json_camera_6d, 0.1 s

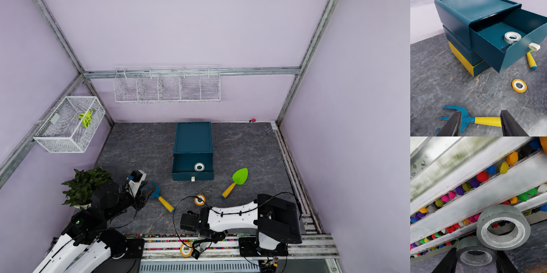R 26 424 795, 9 55 83, -84 -40 36, 45. L -230 207 729, 53 -24 81, 80 45 -39, 45. Camera 899, -1 -64 -77
{"right": {"position": [0.026, 0.424, 0.795], "rotation": [-0.529, 0.735, -0.425, -0.844, -0.402, 0.355], "gripper": 0.045}, "left": {"position": [-0.230, 0.207, 0.729], "rotation": [0.273, -0.861, -0.429, 0.801, 0.450, -0.394], "gripper": 0.045}}

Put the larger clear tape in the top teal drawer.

{"right": {"position": [0.025, 0.418, 0.788], "rotation": [-0.529, 0.734, -0.425, -0.844, -0.403, 0.354], "gripper": 0.000}, "left": {"position": [-0.230, 0.207, 0.729], "rotation": [0.273, -0.861, -0.429, 0.801, 0.450, -0.394], "gripper": 0.046}}
